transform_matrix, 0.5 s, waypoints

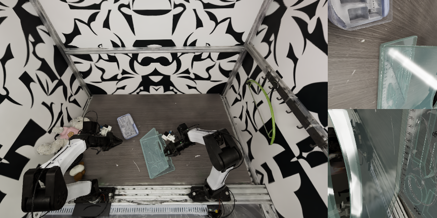R 182 -56 93, -37 85 -37, 14 -34 -93, 10. L 258 198 114, 30 -69 -65, 26 -60 76, 5. Camera -117 -59 889, 62 0 -78, -1 -100 0
right matrix: 0.919 0.145 -0.366 0.182 0.393 -0.345 0.852 -0.056 -0.002 -0.927 -0.374 0.093; gripper: 0.010
left matrix: 0.917 0.263 0.299 0.258 0.398 -0.599 -0.695 0.198 -0.004 0.756 -0.654 0.114; gripper: 0.005

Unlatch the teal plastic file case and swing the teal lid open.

right matrix: 0.922 0.143 -0.361 0.180 0.388 -0.349 0.853 -0.056 -0.003 -0.926 -0.377 0.093; gripper: 0.009
left matrix: 0.919 0.272 0.284 0.256 0.393 -0.595 -0.701 0.195 -0.022 0.756 -0.654 0.112; gripper: 0.004
